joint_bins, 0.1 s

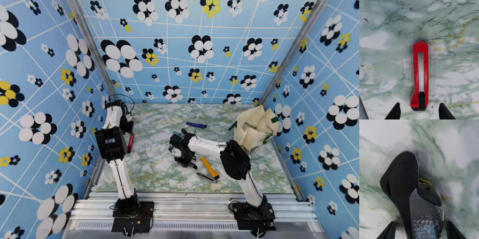R joints 53 128 99 -62 0 -7, 255 35 14, -1 -1 -100, 87 -50 0, 54. L joints 15 127 114 -77 0 15, 415 412 89, 0 0 -100, 0 -100 0, 42. Camera -120 71 885, 64 0 -77, 1 -100 0

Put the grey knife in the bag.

128 128 128 128 128 128 142 128 128 128 128 128 128 118
